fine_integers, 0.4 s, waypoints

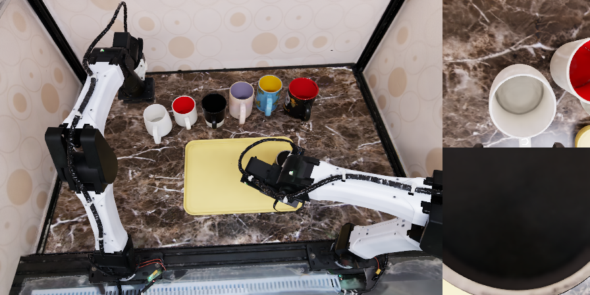R 175 -136 110, 40 -14 -91, -47 -88 -7, 15. L 468 253 172, 32 -7 -94, -6 -100 5, 45. Camera -111 33 837, 51 -1 -86, -5 -100 -2
17523,-13635,10996,29340,-7563,6644,1469,46846,25267,17180,30402,-829,5070,4503

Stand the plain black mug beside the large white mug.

24078,-6904,19454,34121,-10913,6338,0,44383,19933,21509,24646,2493,4459,4624
